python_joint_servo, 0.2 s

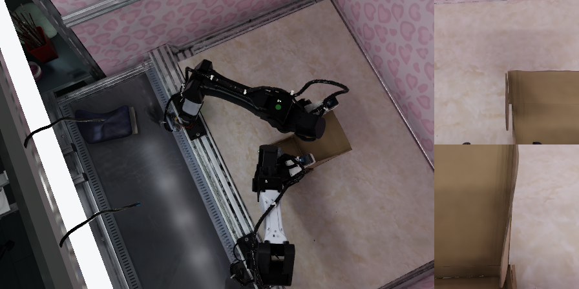R joints 62 87 52 -24 55 48, 274 -74 139, 86 -11 -50, -8 -99 8, 38. L joints -49 98 103 -60 -35 -37, 348 52 275, 73 4 -68, 1 -100 -5, 38. Camera -79 -133 1386, 9 20 -98, 91 -42 0
right.servo_j([1.088, 1.515, 0.911, -0.413, 0.955, 0.836])
right.gripper.move(0.038)
left.servo_j([-0.863, 1.717, 1.791, -1.043, -0.619, -0.643])
left.gripper.move(0.038)

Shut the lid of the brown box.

right.servo_j([1.087, 1.493, 0.907, -0.416, 0.977, 0.849])
right.gripper.move(0.039)
left.servo_j([-0.863, 1.718, 1.792, -1.040, -0.615, -0.643])
